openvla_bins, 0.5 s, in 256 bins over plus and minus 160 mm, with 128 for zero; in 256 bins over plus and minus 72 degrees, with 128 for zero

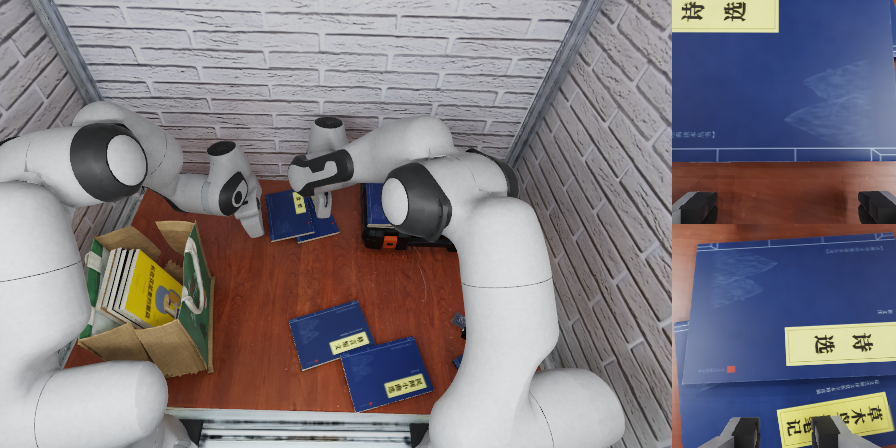R -57 -64 1121, -14 65 75, -18 -76 62, 28. L -227 -15 1119, 16 59 79, 21 76 -61, 78. Camera 891, 3 -63 -78

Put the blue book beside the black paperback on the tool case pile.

127 138 139 128 128 128 98 128 128 128 128 128 128 255
